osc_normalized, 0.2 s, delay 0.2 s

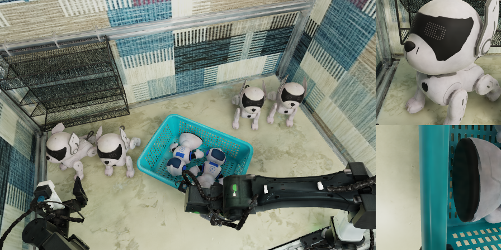R 209 43 100, 33 1 -95, 69 -69 23, 13. L 406 469 118, 99 -7 -10, -7 -100 2, 91. Camera 35 182 823, 54 -19 -82, -32 -95 1

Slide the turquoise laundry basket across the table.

[0.003, 0.001, 0.000, 0.000, 0.001, 0.004, 1.00, 0.000, 0.000, 0.000, 0.000, 0.000, 0.000, -1.00]
